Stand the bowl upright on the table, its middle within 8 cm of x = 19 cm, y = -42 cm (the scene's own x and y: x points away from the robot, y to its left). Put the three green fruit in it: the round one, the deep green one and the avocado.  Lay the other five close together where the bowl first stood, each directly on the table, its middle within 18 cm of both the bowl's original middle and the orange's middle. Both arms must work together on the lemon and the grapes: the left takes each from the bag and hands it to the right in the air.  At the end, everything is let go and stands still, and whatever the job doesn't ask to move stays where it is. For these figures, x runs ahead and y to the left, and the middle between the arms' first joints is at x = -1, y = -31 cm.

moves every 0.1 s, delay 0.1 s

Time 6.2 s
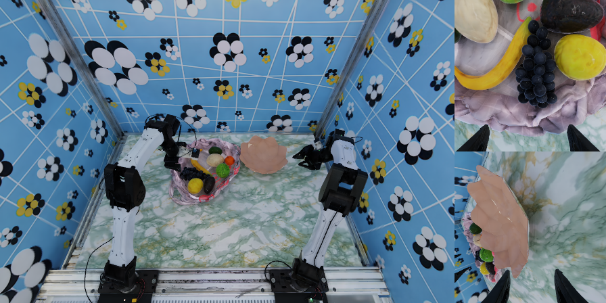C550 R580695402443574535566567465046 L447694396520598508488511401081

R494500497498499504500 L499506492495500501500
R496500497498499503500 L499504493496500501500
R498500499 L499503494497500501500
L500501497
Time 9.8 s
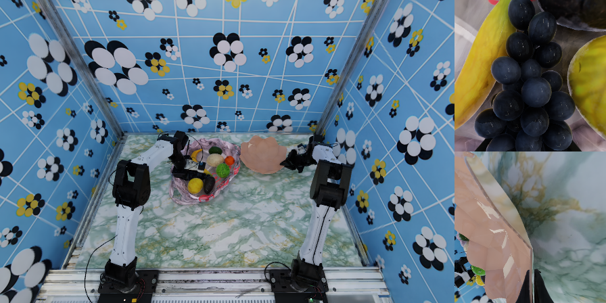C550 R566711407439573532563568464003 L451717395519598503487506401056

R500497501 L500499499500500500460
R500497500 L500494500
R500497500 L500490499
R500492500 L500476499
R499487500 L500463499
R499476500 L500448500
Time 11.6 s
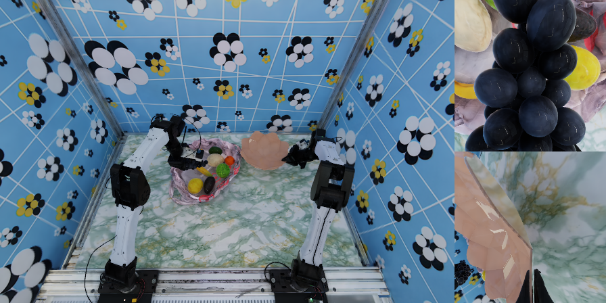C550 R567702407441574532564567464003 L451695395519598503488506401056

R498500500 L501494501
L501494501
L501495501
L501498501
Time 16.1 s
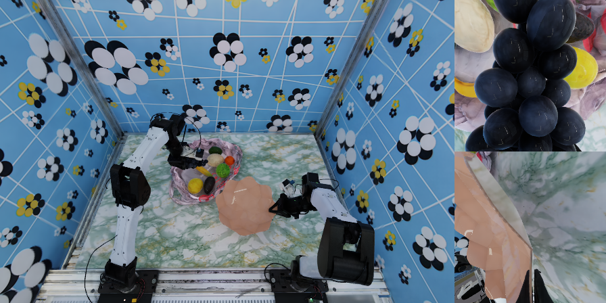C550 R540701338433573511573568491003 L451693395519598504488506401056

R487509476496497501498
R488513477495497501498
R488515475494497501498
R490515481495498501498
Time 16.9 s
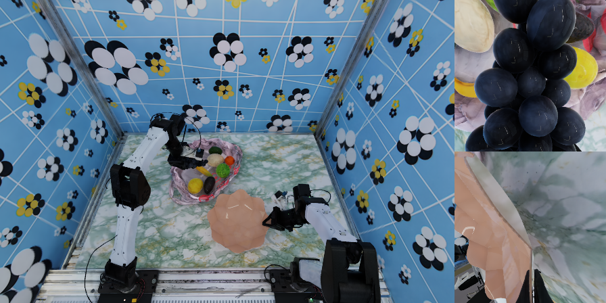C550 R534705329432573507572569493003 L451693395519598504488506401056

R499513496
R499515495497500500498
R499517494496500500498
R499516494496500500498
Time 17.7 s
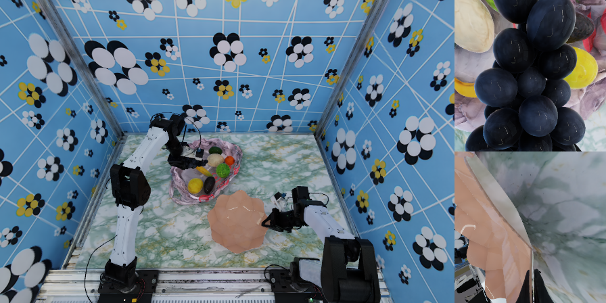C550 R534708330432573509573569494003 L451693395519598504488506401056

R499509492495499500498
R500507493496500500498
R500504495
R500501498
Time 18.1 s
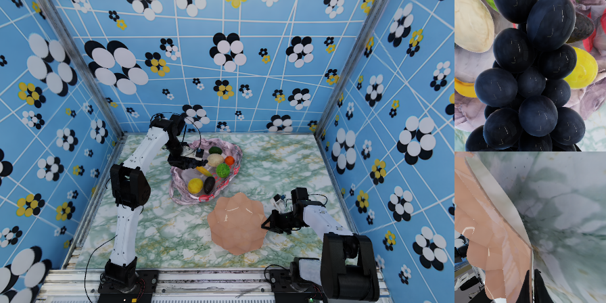C550 R534710328432573506572568491003 L451693395519598504488506401056

hold
hold
hold
R500500500500500500540 L501500500499500498490
R500500500500500500540 L502500499499500497490
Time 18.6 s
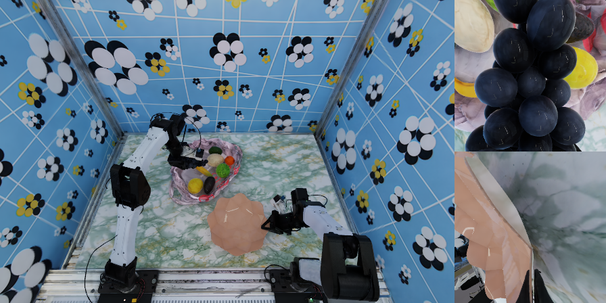C550 R534710328432573506572569491016 L451693395519598504488506401056

R505495500500500500527 L505500498499499494490
R510491499 L508500496498498491490
R519480499 L510497495499497488490
R526470500 L512489497501495486490
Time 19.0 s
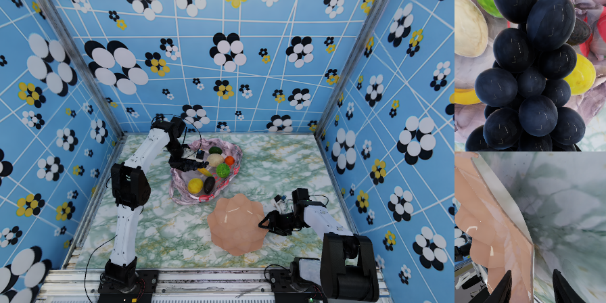C550 R536709328431572507572569491043 L453698393523597499488502401056

R522472497 L510482500503495487490
R512475497503495499500 L512475502504494484490
R503477498505493500500 L514474501504494482490
R494477509512492501500 L515476497503493479490
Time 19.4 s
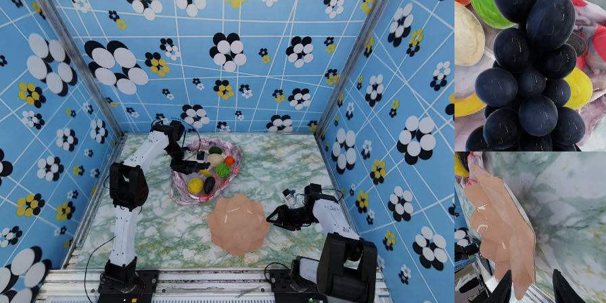C550 R541700330431572510572569495043 L455698391534594498493500400056

R486479519518492502500 L516477497502493478490
R478482526522492503500 L518476499503493477490
R474483533524493504500 L520475501503493477490
R473484537525494505500 L520475501503493477490
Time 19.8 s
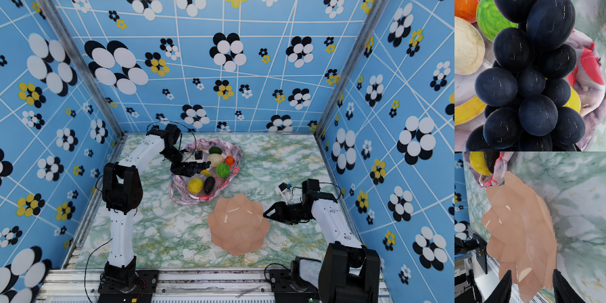C550 R535694336428568517570570515043 L458699388549587498501497400056

R473486539524494506500 L520473501503492476490
R473486540525493507500 L519473501503492476490
R473485542526493508500 L519472501504492476490
R473485542526492508500 L520471502505493476490
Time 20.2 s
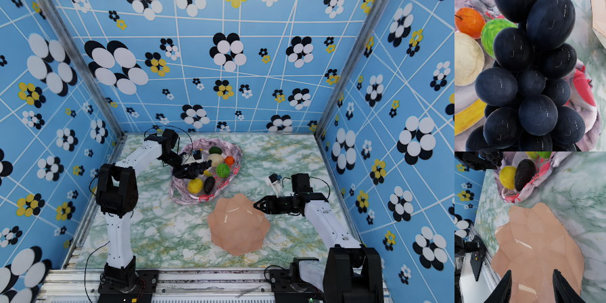C550 R526691345422558524562569537043 L463699385563577499508492401056

R472484542526491508500 L520470503505493476490
R473481543527490509500 L520469504505493475490
R472479543527489510500 L519469504505493475490
R472476544529488510500 L518469504505494475490
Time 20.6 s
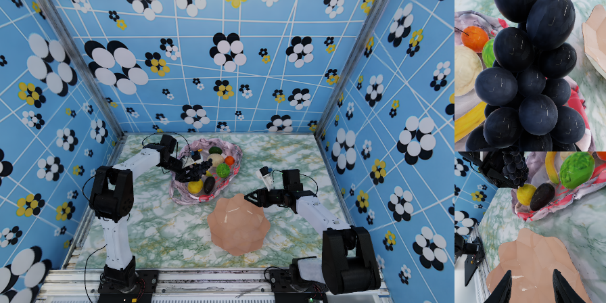C550 R517690354414546524551565556043 L467699382576565504515488402056

R471471545530488510500 L518467505505494475490
R471469544531487511540 L519466505506494475490
R471469542531487511540 L518466504506494475490
R472471540531486511530 L519465504506494475490
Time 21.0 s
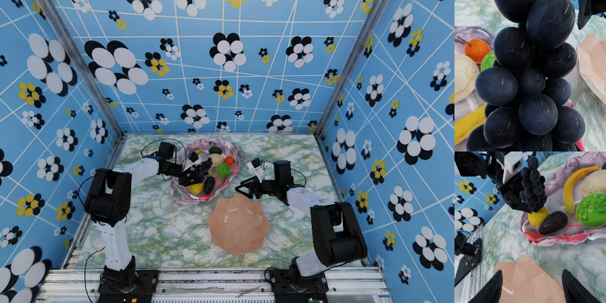C550 R508686365407532520535556575082 L471699381586551509522481404056

R472472538530485510510 L519465505506494475490
R472472537530485510505 L519464505507495475490
R472473536530484510500 L519464504508495476490
R473477529527486510500 L518463505509496478490
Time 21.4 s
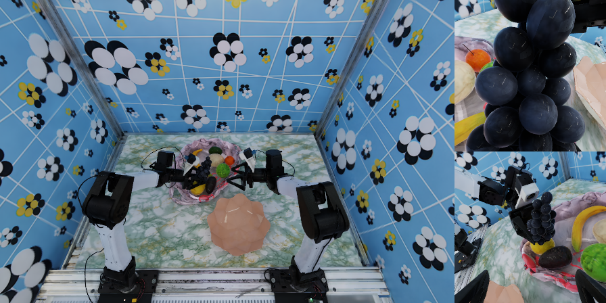C550 R498680375402518510516540590092 L475699379593534516526473407056

R475481524525487509500 L516463506509496479490
R475486517518492506500 L517466506509497482490
R474488516513496504500 L517473504508498486490
R482491512509500502500 L513477504508499491490
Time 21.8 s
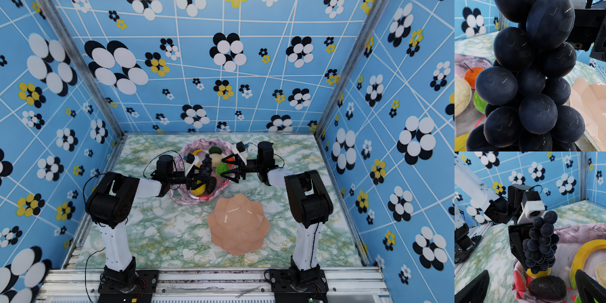C550 R490677379400510499501525597092 L479695379596520521526470408056

R483494512506502502500 L512479505508499493490
R485498513504504501500 L510482506508498495490
R483499514503505501500 L510486505507498496490
R486499514503505500500 L508487505507499497490
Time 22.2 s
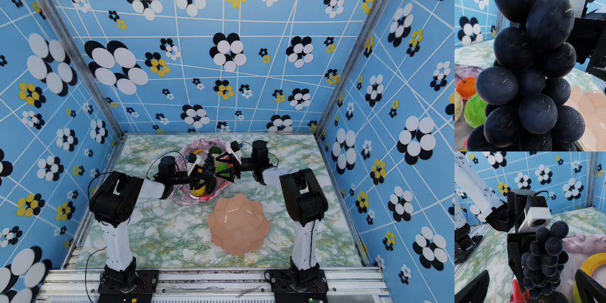C550 R485676379400508495497522597092 L483692379597516520524470408056

R488498515503506500500 L507488505507499498490
R490498517503507500500 L507488506507498498490
R490500517502507500500 L508488506507498498490
R489501516502507500500 L508487507507498498490
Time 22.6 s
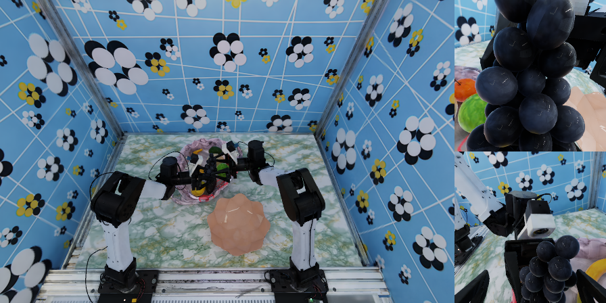C550 R481676378400508495496522598092 L485693378597516520524470408056

R489500516502507500500 L508487507507498498490
R492499517503507500500 L506486508507498497490
R495498517503507500500 L504486508507499497490
R498499517503507500500 L503486509508499497490
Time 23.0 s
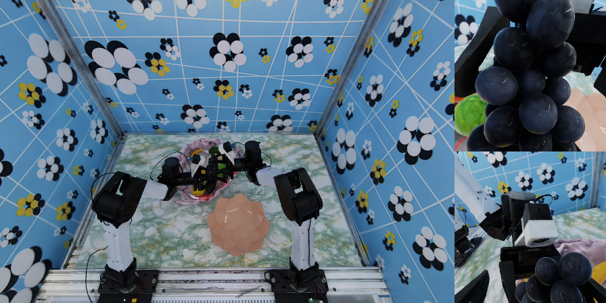C550 R479676378401509495497522597092 L486693378597516520525469408056

R498500516503507500500 L502485509508499497490
R498500515503506500500 L502483509509499497490
R499500515502506500500 L502483509509499497490
R499499513502505500500 L502484508508499498490
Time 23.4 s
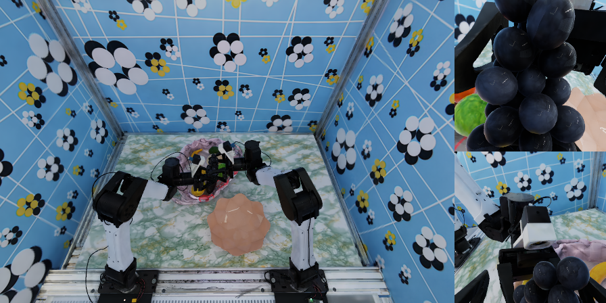C550 R479676380400509497498522598092 L486692378597515521525470408056

R499499509502504500460 L502488506506499498490
R499498506501503500460 L501494503503499499490
R500499503501501501460 L500497501
R500500501500500500460
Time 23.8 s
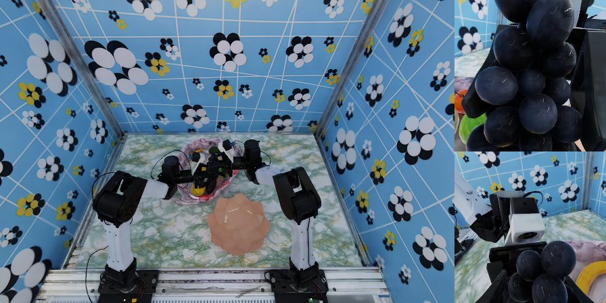C550 R478676382400509500502520598049 L487690380597513522525474407056

R500500500500500500460
R500500501500501500460
R500500501500500500460
hold
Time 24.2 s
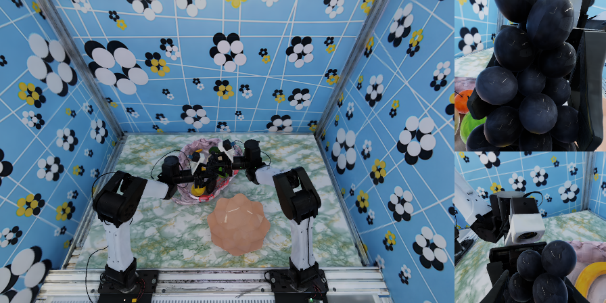C550 R478676382400508500501520598048 L487690380597513523525474407056

hold
hold
L500499500500500500538
L500499500500500500538
L500499499500500500531
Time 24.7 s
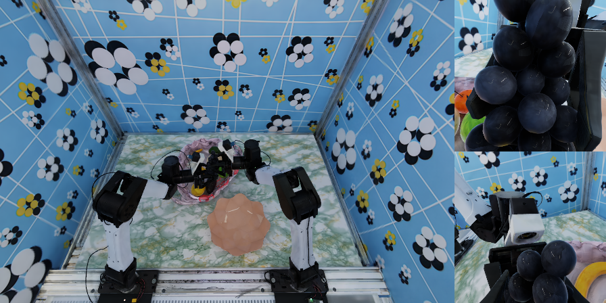C550 R478676383400509500502520598048 L487689380597513523525474407091

R500500498 L500500499
R500499497 L500500499
R500499497
R500499498
R506499498 L496499499
R512499498 L491499498
R525499496 L484498496
R536499494 L478498493
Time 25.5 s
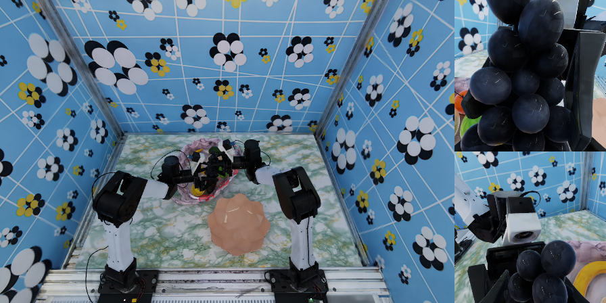C550 R480677383400509501502520598048 L486689380597513523525474407092

R542500490500498493490 L471499491500501501491
R541496486502497487490 L469500491500501501491
R538495479503494481490 L471504489498502503495
R539498475503492477490 L474507489497503504500
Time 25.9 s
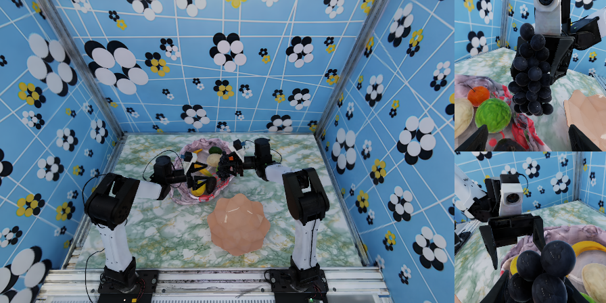C550 R493677385402519504507517598048 L477687380596512525527477407084

R543509469499492474490 L481509490495502509500
R549518465496494471490 L487511490493502513500
R553519463496494469490 L491512490491501516500
R554517461495493468490 L492511494491500518500
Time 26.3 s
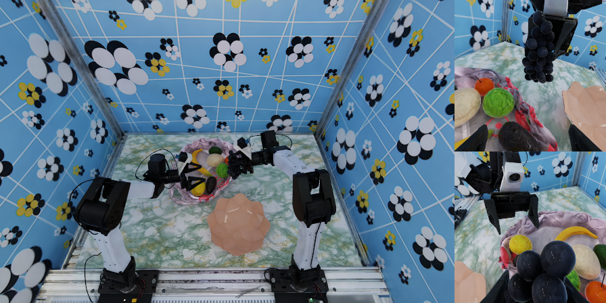C550 R504679383409541503508510599048 L473687378595521524528478407084

R550515463495493469490 L492514495490499520500
R547514465495493471490 L491517494489499521500
R545512471495494472490 L490519493488498522500
R545509477496495473490 L491518490488498522500
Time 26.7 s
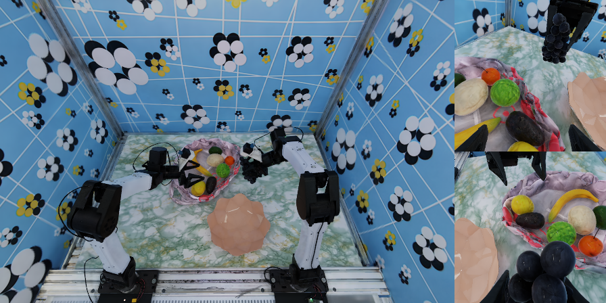C550 R519684379425566500506507600048 L471687380589538525534479408084

R544506483497495473490 L491516489489499522500
R543506487496496473490 L490514489489499522500
R541508491496496473490 L489512490489498522500
R541511493494497472490 L489513489489498522500
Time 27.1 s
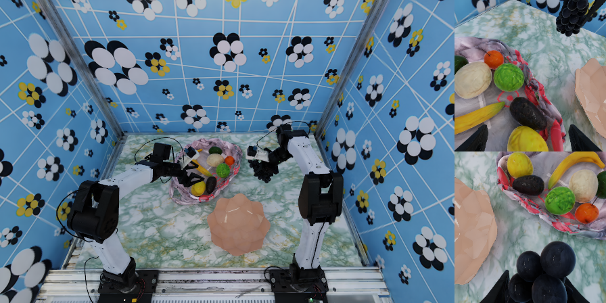C550 R531684380445584502505500600048 L470689380579556523540481410084

R541516497493497472490 L489514488489498522500
R541516500493497472490 L488516489488498522500
R541515504493498472490 L487517490488498523500
R540513506493498472490 L487520490487498523500
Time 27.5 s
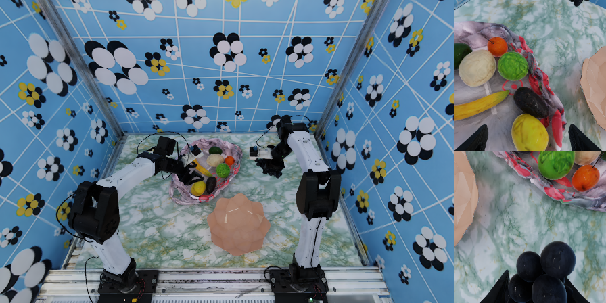C550 R541687386469595504503497600048 L469687380567571523544486412084

R540512509493498472490 L486524488486498523500
R539512509493497472490 L486525487485497523500
R538514508493497472490 L485523487485497524500
R538515507493498472490 L485521488486497524500
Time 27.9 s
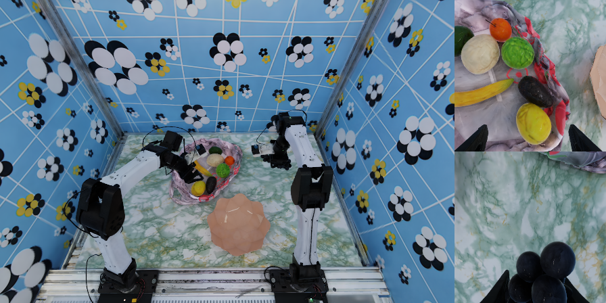C550 R552690396495600506501494600048 L468689380552583519548490413084

R534517504493498473490 L484520488486497524500
R529518502493497473490 L483521487486496524500
R523526498493497480490 L482521486486496524500
R519533497493498487490 L482520485485496524500
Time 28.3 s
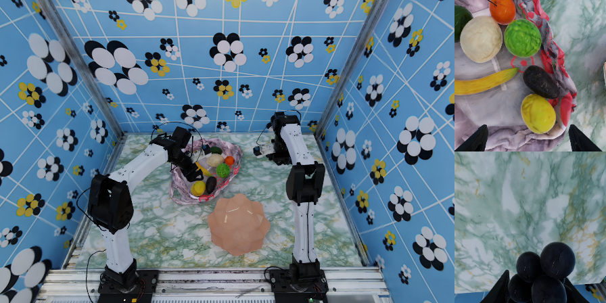C550 R560696401518598506499494600048 L467690381534593516551496414084

R515538495494499492490 L482519485486496523500
R510539494494499495490 L482517485487496521500
R507536493495499496490 L482517484487496518500
R506529494496499497490 L483516485488496516500
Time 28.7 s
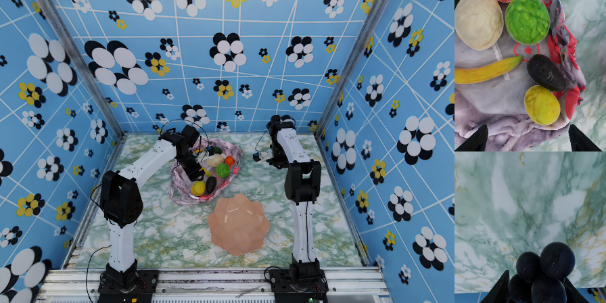C550 R561706401522597504498496600048 L465691381519598511552500415084

R505525493496499497490 L484515486488496515500
R505520492496499498490 L486514486489496514500
R505518490495499498490 L487514486489496512500
R505516489494499498490 L487513485490497511500
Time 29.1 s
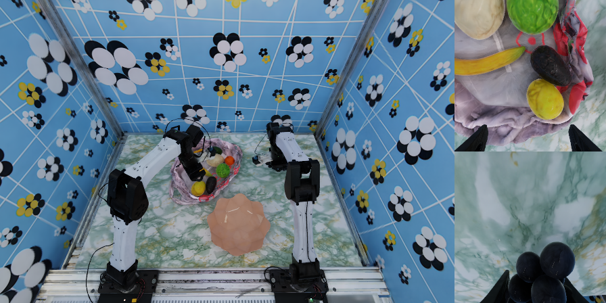C550 R562711402522597506498494600048 L464692381510599509554502416084

R504515488494499498490 L487513486490497510500
R505517487494499498490 L488512487491497509500
R505519486493499497490 L490512487491497509500
R505516486493499497490 L490513487491498508500
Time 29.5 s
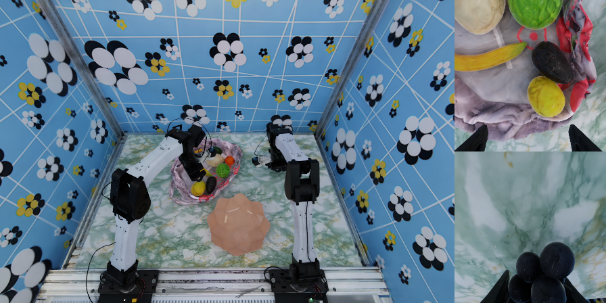C550 R562714403522597507498494600048 L463692380506599508555503416084

R504512487493499498490 L491513487491498507500
R504511486493499498490 L490512487491498507500
R504511485492499498490 L491512488491498506500
R504510484492499498490 L492510490493498505500
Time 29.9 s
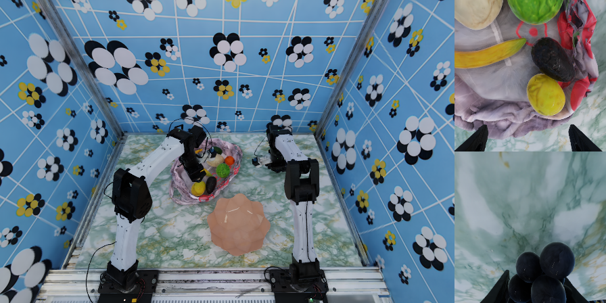C550 R562714404522597508498493600048 L463694379503600505555502417084

R505510484492499498490 L494506491495499504500
R504510484492499498490 L496502494497499502500
R504508485493500498490 L498501497
R504506488494500498490
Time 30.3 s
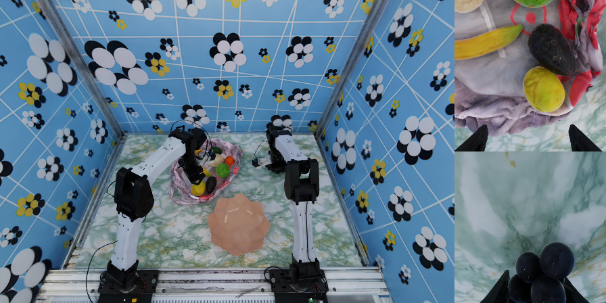C550 R562716402523597505497496600048 L461695377500600500556500417084

R503502492496500498490
R502500496
R501499498
hold
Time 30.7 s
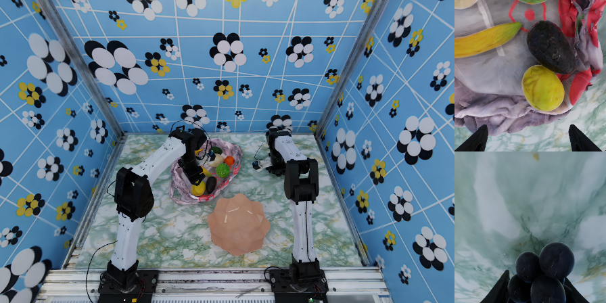C550 R563717399525597501497500600047 L461695377500600500556500417084

hold
hold
hold
R500499501501500501522 L504500498
R500499501501500501522 L507501494500499500500
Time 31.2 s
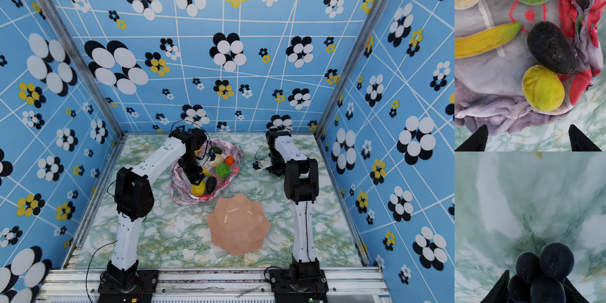C550 R563717399525597501497500600049 L461695377500600500556500417084

R499495501501500502519 L512510490500497500500
R499491501502499504500 L515519487500496500500
R499480501504498509500 L510530489499497500500
R498469501505497514500 L505533496
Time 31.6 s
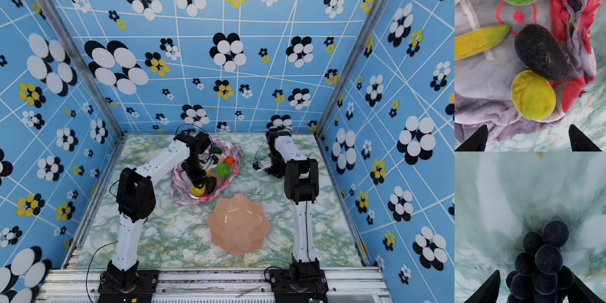C550 R563717399524597500496501600068 L465701373498600497557499418084

R496454501508496519500 L503531502503498498500
R492443501510494522500 L502531504503498498500
R484441499512493524525 L502528505503499498500
R476444498512492525525 L502526505503499498500
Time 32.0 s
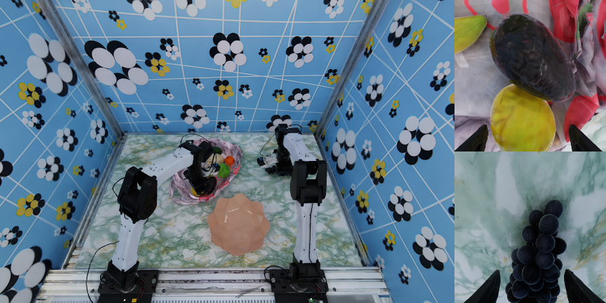C550 R565706399508599506494494600080 L466711372498600498558499419084

R466453495511492526512 L501519504
R460461492510492527500 L500513502
R456469490509492526500 L500507501
R454471492511493526500 L499505499
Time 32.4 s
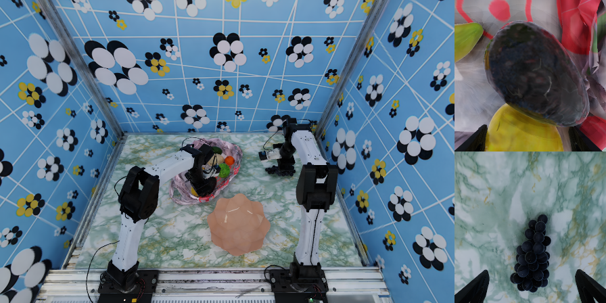C550 R557697395486598511490487599092 L467714374500600500558500419084

R451470495513494525500 L498505498
R450469497514494525500 L497505497
R448468499515494525500 L498504497
R447468498515494526500 L498502498
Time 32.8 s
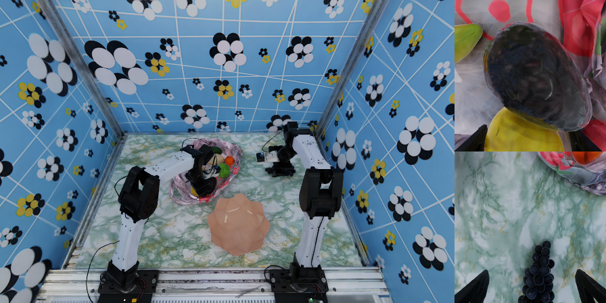C550 R546694390467593515489480597092 L466715373500600499558500419084

R447468498514495526500 L499500500500500500460
R448466498514495526500 L499500500500500500460
R448465499514495526500 L499499500500500500460
R448464498514495527500 L499499500500500500460
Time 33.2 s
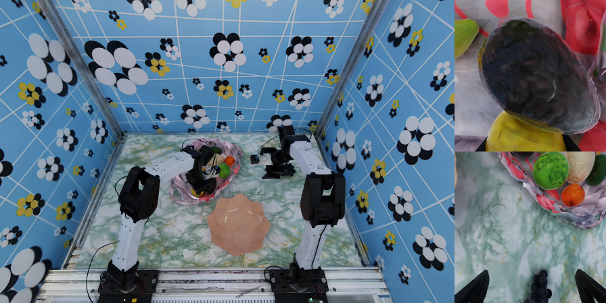C550 R534691387450585519489472595092 L466716373499600499558500419056

R448464497514495527500 L500499500500500500460
R448463497514495527500 L500499500500500500460
R449461497515495528500 L499495500
R449459497515494528500 L500490500
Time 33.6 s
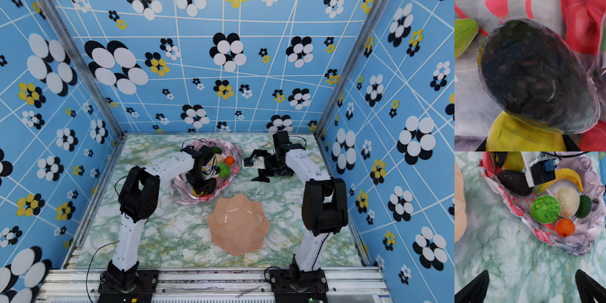C550 R521689383435572522492464593092 L466716373499600499558500419056

R450458496515494528500 L499477500
R450456496515494528500 L500464500
R455457496514494526500 L501455502
R462457498514494524500 L500454501
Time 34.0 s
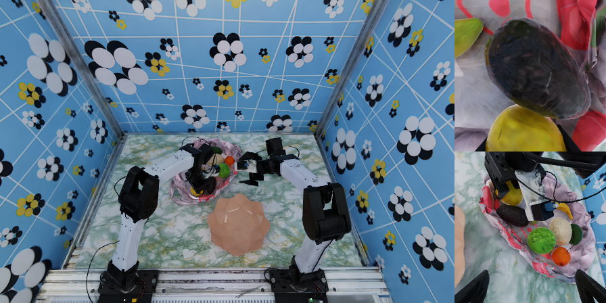C550 R508686379422557524497457590092 L466710373499600499558500419056

R469458500513495521500 L498458498
R475460499512495518500 L497464495
R479462498511495515500 L497468495
R482464497510495513500 L498470497
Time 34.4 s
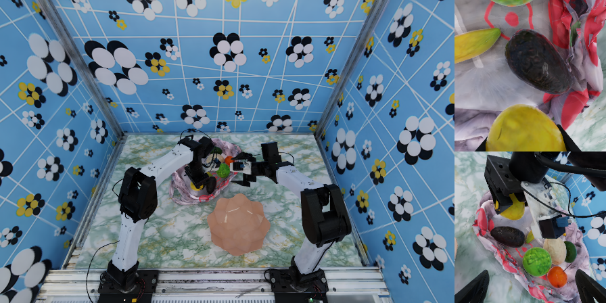C550 R502683379416547526501453588092 L466703373498600498558499419056

R484466497509495512500 L499471498
R486468496508495511500 L499473499
R487470495508495510500 L499475498
R487471494508495510500 L499476498
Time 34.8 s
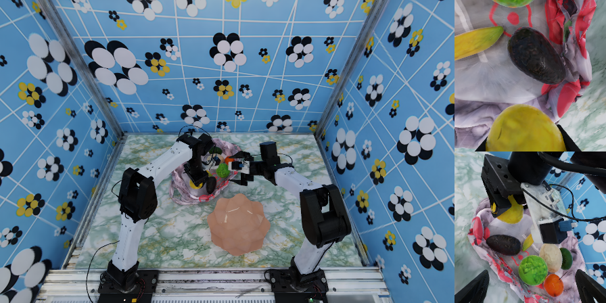C550 R500681380414543527503451587092 L466699373498600498558499419056

R487472494508495510500 L500476499
R489471494508495509500 L500479500
R490471495508495508500 L500482500
R492472495507495507500 L500486499
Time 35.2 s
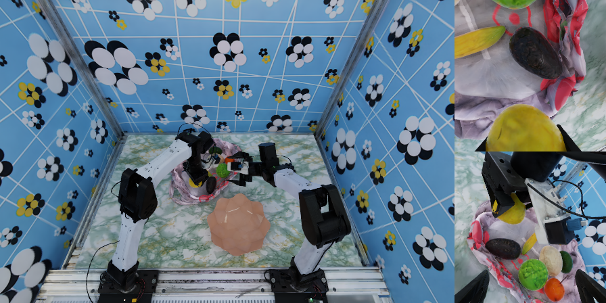C550 R499681379413541527504451587092 L466696373498600498558499419056

R492472495507495507500 L500488500
R492473495507495507500 L500488500
R492473495507495507500 L500488500
R493476496507496506500 L500488500
